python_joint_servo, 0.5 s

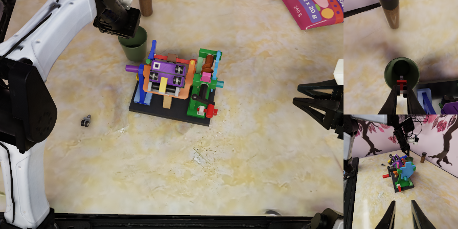R joints -22 67 52 -59 -72 -73, 249 -231 235, 44 85 -30, 89 -46 0, 29. L joints -18 127 117 -56 1 0, 503 137 125, 40 -14 -91, -32 -95 0, 16. Camera -2 12 712, 41 1 -91, 1 -100 -1
right.servo_j([-0.392, 1.173, 0.911, -1.035, -1.263, -1.272])
right.gripper.move(0.029)
left.servo_j([-0.317, 2.217, 2.046, -0.972, 0.019, 0.005])
left.gripper.move(0.016)

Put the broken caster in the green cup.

left.servo_j([-0.326, 2.241, 2.012, -0.896, 0.013, -0.002])
left.gripper.move(0.000)
